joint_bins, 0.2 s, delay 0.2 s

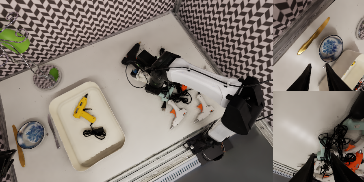R joints 23 104 81 -64 -1 -17, 319 -170 84, 3 2 -100, 63 -78 0, 40. L joints 38 97 75 -54 18 -10, 311 481 106, 35 -11 -93, 67 -67 33, 35. Camera 146 5 750, 28 -14 -95, -45 -90 0

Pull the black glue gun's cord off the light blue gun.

125 128 127 127 129 125 109 128 128 128 128 128 128 97
